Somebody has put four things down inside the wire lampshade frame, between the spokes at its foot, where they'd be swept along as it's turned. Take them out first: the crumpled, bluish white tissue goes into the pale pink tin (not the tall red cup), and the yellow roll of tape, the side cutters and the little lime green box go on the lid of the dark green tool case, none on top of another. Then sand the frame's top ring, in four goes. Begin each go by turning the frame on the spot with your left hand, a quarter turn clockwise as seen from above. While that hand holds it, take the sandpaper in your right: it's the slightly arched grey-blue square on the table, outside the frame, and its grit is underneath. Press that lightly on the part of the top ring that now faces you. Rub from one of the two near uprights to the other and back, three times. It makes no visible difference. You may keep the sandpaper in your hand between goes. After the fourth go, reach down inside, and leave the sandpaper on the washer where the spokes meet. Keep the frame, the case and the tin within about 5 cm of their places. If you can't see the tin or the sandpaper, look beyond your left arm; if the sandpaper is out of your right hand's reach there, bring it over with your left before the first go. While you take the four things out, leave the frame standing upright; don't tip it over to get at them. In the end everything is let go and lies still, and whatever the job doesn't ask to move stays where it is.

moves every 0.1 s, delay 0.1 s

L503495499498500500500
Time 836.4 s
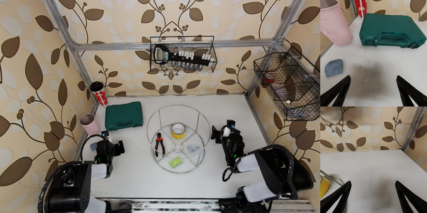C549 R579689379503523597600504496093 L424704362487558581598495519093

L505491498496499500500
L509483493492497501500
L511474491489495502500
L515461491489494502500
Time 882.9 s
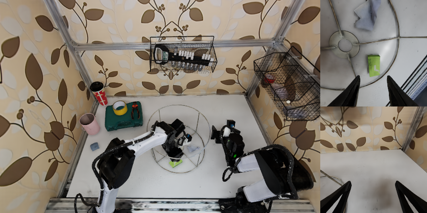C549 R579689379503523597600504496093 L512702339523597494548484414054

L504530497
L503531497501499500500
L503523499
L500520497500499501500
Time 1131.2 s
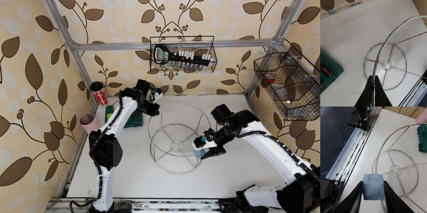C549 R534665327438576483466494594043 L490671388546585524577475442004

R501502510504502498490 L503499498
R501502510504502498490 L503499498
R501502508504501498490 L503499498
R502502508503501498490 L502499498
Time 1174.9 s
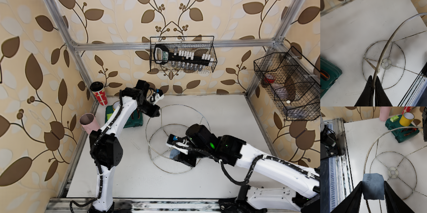C549 R508664328436573525531496595043 L491671386549585519571474435005

R461489514499517508490 L498497505500495499496
R463489515499517508490 L498497504501497500496
R465489516498517508490 L498498504
R465490518497518507490 L499498503
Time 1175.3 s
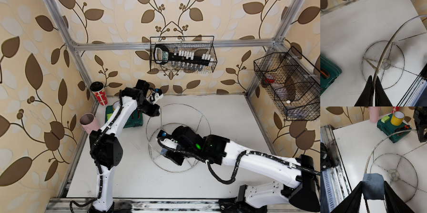C549 R498664332441573535547496588043 L490671387548585521574473438005

R466491520496519507490 L499498502
R469491520496519507490 L499498501
R473491521496519506490
R481492513497513506490
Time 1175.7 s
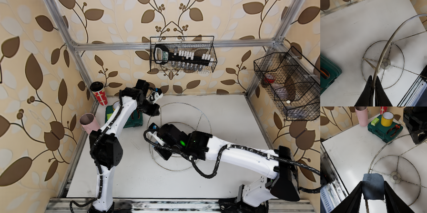C549 R490664340448573545564498577043 L490671388548585521575473439005

R484493512497511505490
R485495510497509505490
R482496512497508504490
R485497507497505504490 L498499501
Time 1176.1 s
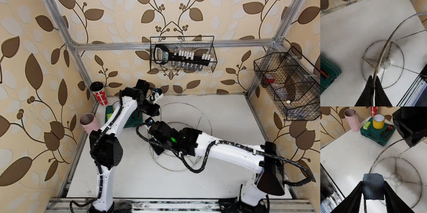C549 R485664346454572551574500568043 L491671387549585521574473439004

R487496504497503504490 L498500501
R488496503497502504490 L498500501
R487497504497501504490 L498500501
R488497503497501504490
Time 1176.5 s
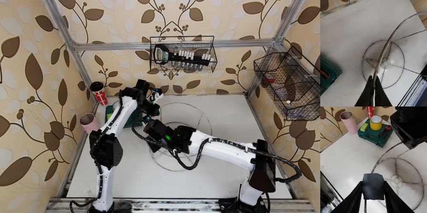C549 R482664349456573553577501564043 L490671387548585521574473438004

R489500499497498503490
R491501494496496502490
R492502492496495502490
R492502493496496502490
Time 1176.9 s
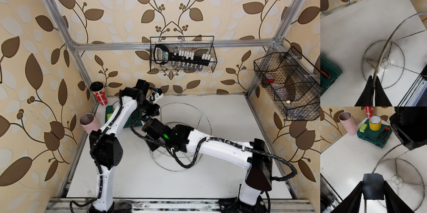C549 R482664350456573553578501563043 L490671387548585521574474438004

R492502493496496502490
R492502493496496502490
R492502493496496502490
R500500500500500500490
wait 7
R499507486497495498490
R498515473494490496490
R498521461492486495490
R507522454488481491490
R516523446484475486490
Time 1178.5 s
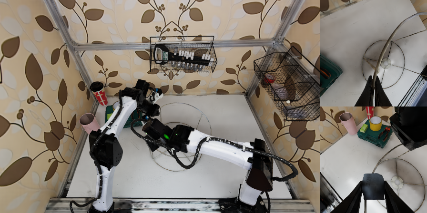C549 R481664349455572553577501564043 L490671387548585521574474438004

R521519443482470481490 L501498502
R526516441480467478490 L501497504
R529513443481465477490 L498496507503500499496
R531510447484464479490 L497496509504500500496
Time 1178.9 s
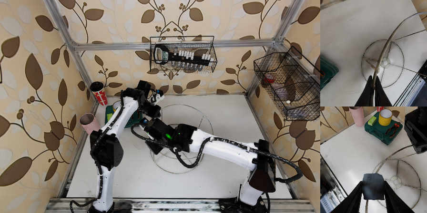C549 R483664343454579541564498577043 L492671385548586518574472439004

R534509452488467484490 L497496508504500500496
R537508454490471489490 L497497507503500500496
R534509457490477491490 L498497507503501500496
R533509461490481491490 L498497506503501500496
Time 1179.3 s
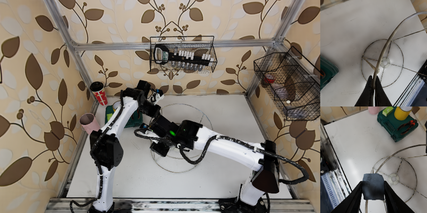C549 R488664337453584528544495590043 L492671386549585519574471439004

R529510467491484492490 L499499505503502500496
R529510469492486493490 L500503502
R530510469491488493490 L500504502
R527510470491490493490 L500504502
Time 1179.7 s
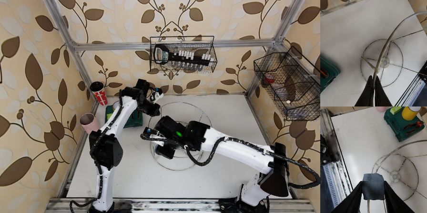C549 R492664333452584523534494594043 L491669387549585521574472439004

R525510473491491493490 L500504501
R525510475492492493490 L500504501
R527510475492492493490 L500504501
R528510476492493492490 L500504501
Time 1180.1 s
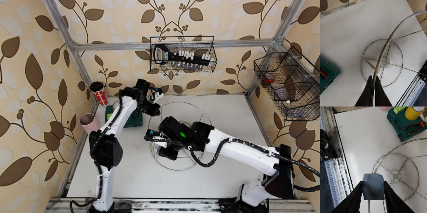C549 R494664332451584521530494595043 L491669387550584521573472438004

R526510477492494492490 L499505500
R522510479492496492490 L499505500
R520510480492496493490 L499505500
R520509480492496493490 L499504499
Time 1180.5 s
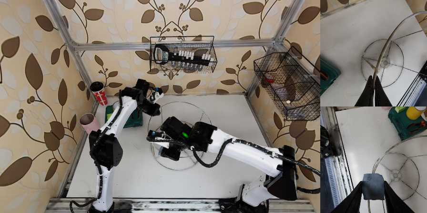C549 R496664331451585520528494596043 L491669387550584521573472437004

R520509480492496493490 L499504499
R520509480492496493490 L499503499
R518509481492497493490 L499502499
R515509484493497494490 L499502499
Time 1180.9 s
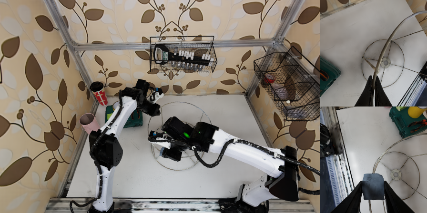C549 R498664330451586518527495596043 L491670387550584521573472437004

R511509487494498494490 L499502499
R509508490495499495490 L499502499
R509508492496499495490 L499502499
R509508493496500495490 L499502499
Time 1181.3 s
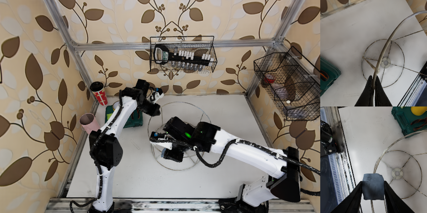C549 R499664329452586516526497596043 L491670387550584521573472437004

R509508493496500495490 L499502499
R509508493497500495490 L499502499
R509508493497500495490
R508508493497500495490
R508508493497500495490
R508508493497500495490
R508508493497500495490
R513507492497494495490
R518506490497489495490
R525506487498485496490
R529507485498483497490
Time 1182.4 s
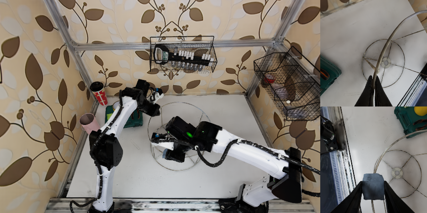C549 R501664328452587513521497598043 L491670387549585521573473438004

R532507486499483497490
R532507488500483496490
R531507491501483496490 L502499501
R531507493501484496490 L502499501
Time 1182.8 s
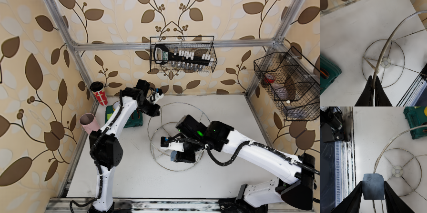C549 R510664325450586505506498600043 L491670387548585521574473438004

R531507496502484496490 L502498501
R532506497502485496490 L502498501
R531506499503485498490 L502498501
R532505500503484499490 L502498501
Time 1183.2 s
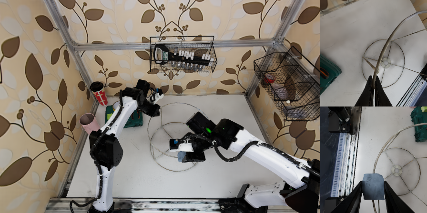C549 R517664324448586499492496600043 L491671387548585521574473438004

R531505502503484500490 L502498501
R529504504504484501490 L502498501
R526504506504486504490 L502498501
R523503508504488504490 L502498501
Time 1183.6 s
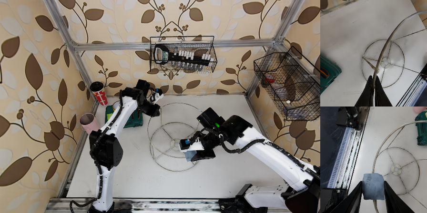C549 R525665325445583492479495598043 L491671387548585521574473438004

R519503508504491504490 L502498501
R514503509504492503490 L502498501
R511503510504494502490 L502499501
R509503512504496501490 L502499501
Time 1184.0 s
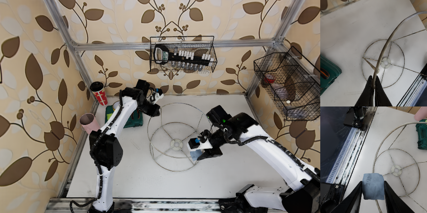C549 R531664326440579487472495596043 L491670387548585521573473437004

R508503514505497500490 L502499501
R508503516505498500490
R507503516506499499490
R505503516506500498490
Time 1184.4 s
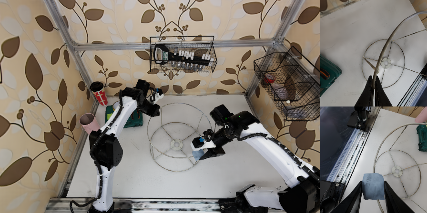C549 R533664326438576483469495595043 L491670387549585521573474437004

R504503516506501497490
R503504516506502496490
R503503516505502496490
R503503516505502496490
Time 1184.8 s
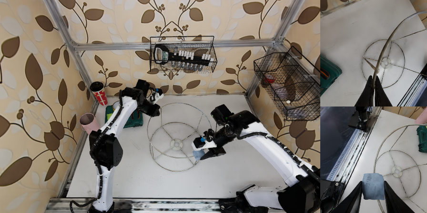C549 R534664326437576483467495594043 L491670387548585521573474437004

R503503516506502496490
R503503515506502497490
R502502514506502497490
R501502513506502498490
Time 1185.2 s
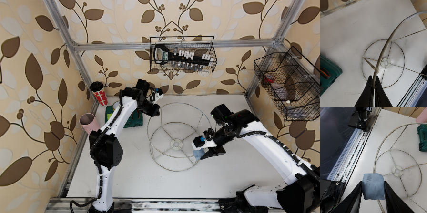C549 R534665327438576482468495595043 L490670387548585521574474438004

R501502511505501498490 L502499500
R500502509504501499490 L503499499
R500502508504501499490 L504499498
R500502508504501499490 L503500498
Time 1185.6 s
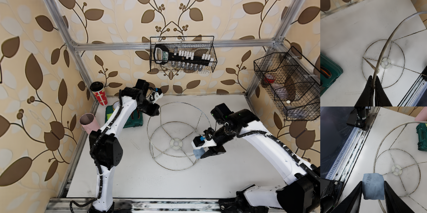C549 R534665328439577484468494595043 L490670388548585522574474438004

R500502507503501499490 L503500498
R500502506503501499490 L503500498
R500502506503501499490 L503500498
R500502506503501499490 L502500498
R500502506503501499490 L502500498
R500502506503501499490 L502500498
R500502506503501499490 L502500499
R487498502499508503490
R474494498495514506490
R466495499495521509490
R462496500495525511490 L502501497
R460497502496526511490 L501502496496497500496
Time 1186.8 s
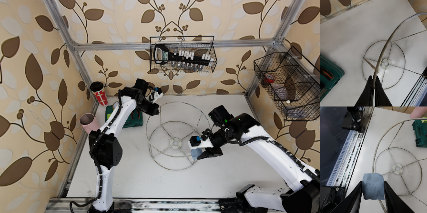C549 R530665327437577490481496598043 L490670389549584523572476435004

R460495504497525510490 L500503494494495500496
R458494502496521510490 L500504492493494500496
R457492501497519511490 L500505491492494500496
R457492501497518512490 L500506490491493500496
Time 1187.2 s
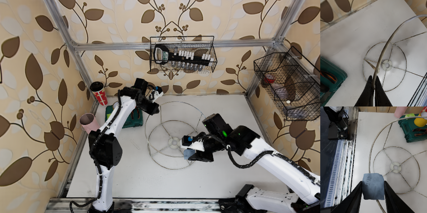C549 R522665327435575507505495600043 L490669391550583526570479432005

R457492500499518512490 L500506488490493500496
R458492501499518511490 L500506488490494500496
R458491502499517510490 L500506488490494501496
R458491505498517509490 L499506488491495501496
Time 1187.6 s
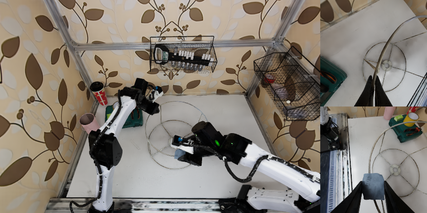C549 R513665327435573520523494597043 L490669391550583526571478433005

R456490508498516509490 L499506489492495501496
R455487510498516510490 L499505491493496501496
R456487513498516510490 L499504492495497501496
R461489515498516509490 L500503493496499501496
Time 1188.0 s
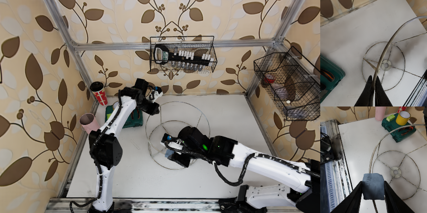C549 R503665329439573530539495592043 L490669390549584525573476436005

R465488516498517508490 L500502494
R466489518498518507490 L500502494
R466492522497519507490 L500501495
R469492524496520507490 L500500498
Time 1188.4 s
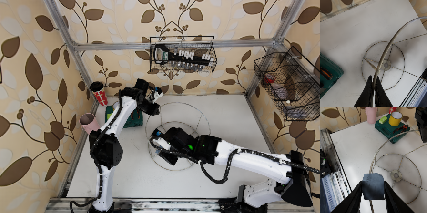C549 R493665333443573538553497585043 L490670389548584523574474438005

R472493525496520506490
R480494516497514505490 L499498500
R483494514498512505490 L498497502
R485494512498510505490 L498496502
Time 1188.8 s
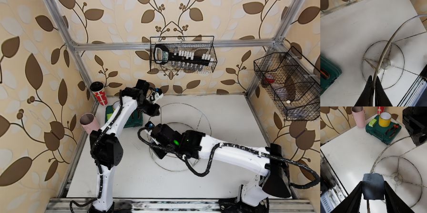C549 R486664341450573546568499574043 L491671388549585521574473439005

R482493514498509505490 L498496503
R485493509498507505490 L498496504
R487493507498504505490 L498496505503500500496
R487494506498503505490 L498496505503500500496
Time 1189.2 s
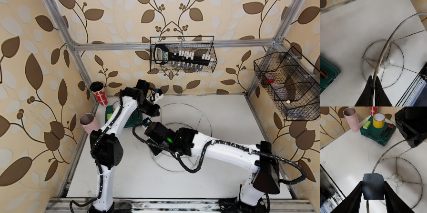C549 R484664345455573551574499567043 L491671387549585519574472439004

R486494505498501505490 L497497505503500500497
R486494505497501506490 L498497505503500500497
R489494499497498505490 L498497504
R490497495496496504490 L497497504
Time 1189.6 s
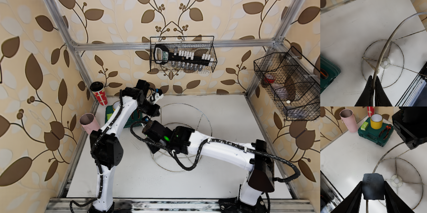C549 R482664347457573552577500564043 L491671387549585519574472438004

R490498492496495503490 L498497504
R490498492496495504490 L498497504
R490498493496495504490 L498497504
R490498493496495504490 L498497504
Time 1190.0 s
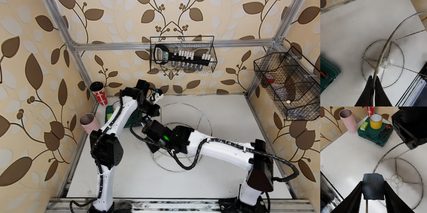C549 R482664348457574552577500564043 L491671387549585519574472438004

R489498493496495504490 L498498504
R500500500500500500490 L499498503
L500498503
L500498502
L500498502
L500498502
L500498502
L500498501
L499498501
L499498501
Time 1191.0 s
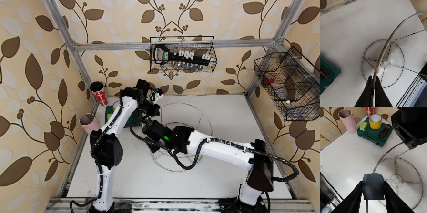C549 R482664348458574553577499563043 L491671387549585520574472438004

L499499501
hold
hold
hold
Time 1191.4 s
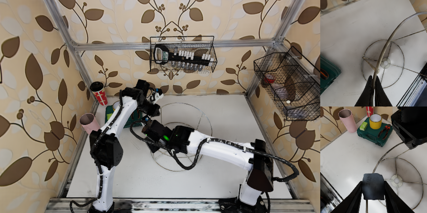C549 R482664348458574553577499563043 L491671387549585520574472438004

hold
R500508486496495499490
R501515472493491497490
R502523460490487495490
R509520456487482490490
R514518450482476485490
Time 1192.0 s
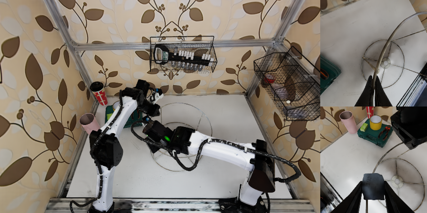C549 R482664348456572553577500564043 L491671387549585520573472438004

R517514448481470481490 L499499502
R521510449481467480490 L498498503
R525509453485465481490 L498497504
R527509458488465484490 L498498504
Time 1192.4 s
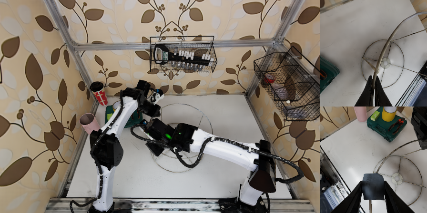C549 R484664340455581537562499579043 L492671386549585519573472438004

R530509460491469488490 L498497504
R536508459492473490490 L498497504
R534509461492480491490 L499497504
R533509465492483492490 L499498504
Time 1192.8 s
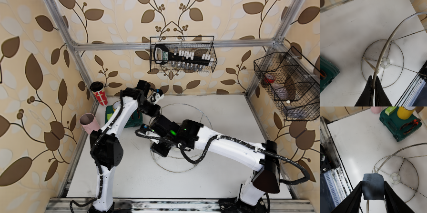C549 R488664336453584525542497591043 L492671386549585519573472438004

R529509471493486493490 L499498503
R528509472493488493490 L499499503
R528509472493489493490 L499500502
R525509474493491493490
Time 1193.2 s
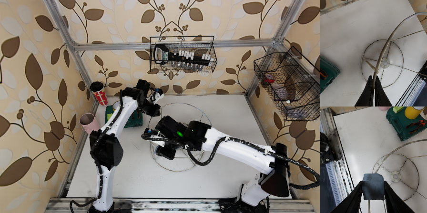C549 R492664332451585520532496595043 L491670387549585520573472438004

R524510476493492493490 L499502501
R524509478493493493490 L499502500
R525509479493493493490 L499502500
R526510479494494493490 L499503500
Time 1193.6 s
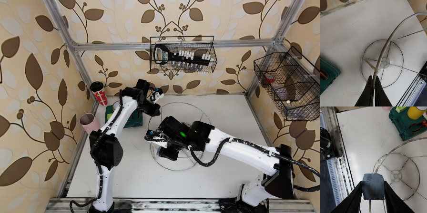C549 R495664331451585518528496596043 L491670387550584521573472438004

R524509481494496493490 L499503500
R522509482494497493490 L500503500
R519509483494497493490 L500503499
R518509483494497493490 L500503499
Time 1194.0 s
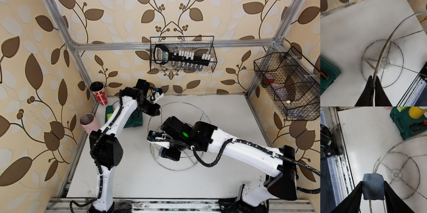C549 R496664330451585518527496596043 L491670387550584521573472438004

R518509483494497493490 L500503499
R518509483494497493490 L500503499
R518509483494497493490 L500503499
R517509484494498493490 L500502499
R516509485494498494490 L500502499
R514509487494498494490 L500502499
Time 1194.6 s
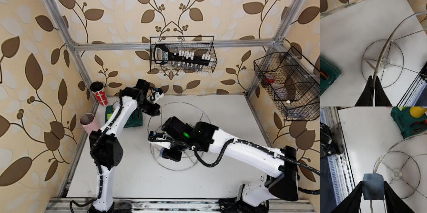C549 R498664329451586517526496596043 L491670387550584521573473437004

R512509489495499494490 L500502499
R509508491496499495490 L500502499
R509508492496499495490 L500502499
R509508493496499495490 L500502499
